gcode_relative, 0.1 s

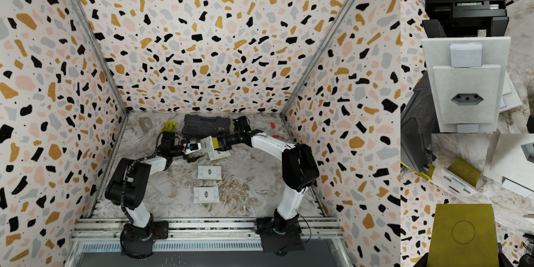R 385 -21 138, 14 83 -54, -86 -17 -48, 58. L 358 55 150, 33 -91 -26, -86 -17 -48, 94. Camera -114 93 882, 61 -5 -79, -4 -100 3

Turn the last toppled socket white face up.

T1 G91 G1 X-0.3 Y0.4 Z0.0 A0.0 B0.0 C0.0 S51.3
T2 G91 G1 X9.2 Y-6.0 Z2.9 A0.0 B-1.2 C1.3 S94.6
